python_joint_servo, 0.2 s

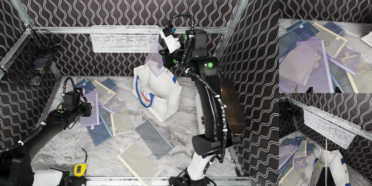R joints 13 102 137 -57 -19 -16, 431 -152 473, 78 51 -36, 59 -80 12, 2. L joints -12 76 50 -20 -2 -11, 362 236 147, 69 -9 -72, -4 -99 9, 39. Camera -129 -55 885, 63 0 -78, 0 -100 0
right.servo_j([0.224, 1.774, 2.383, -0.998, -0.338, -0.273])
right.gripper.move(0.002)
left.servo_j([-0.210, 1.322, 0.869, -0.354, -0.038, -0.190])
left.gripper.move(0.039)

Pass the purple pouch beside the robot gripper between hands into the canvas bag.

right.servo_j([0.223, 1.778, 2.391, -0.996, -0.333, -0.271])
right.gripper.move(0.000)
left.servo_j([-0.088, 1.432, 0.970, -0.468, 0.031, -0.152])
